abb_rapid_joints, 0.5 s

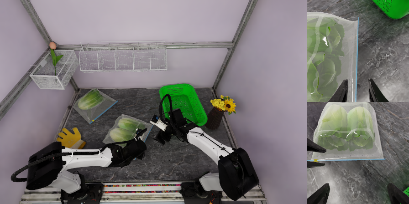R joints 27 77 47 -23 -25 -29, 275 -89 135, 30 63 -72, 90 -44 -1, 91. L joints -66 87 43 -10 -30 -33, 217 12 87, 64 -28 -71, -39 -92 1, 32. Camera -127 -65 894, 63 0 -77, -1 -100 -1
T_ROB_R: MoveAbsJ [26.6,77.0,46.8,-22.6,-24.7,-29.1], vmax, fine, tool0;
T_ROB_R: g_MoveTo 91.1;
T_ROB_L: MoveAbsJ [-66.1,86.5,43.0,-10.0,-29.6,-33.5], vmax, fine, tool0;
T_ROB_L: g_MoveTo 31.8;

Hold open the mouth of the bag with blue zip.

T_ROB_R: g_MoveTo 91.5;
T_ROB_L: MoveAbsJ [-64.0,94.6,38.2,3.7,-28.0,-30.2], vmax, fine, tool0;
T_ROB_L: g_MoveTo 31.0;
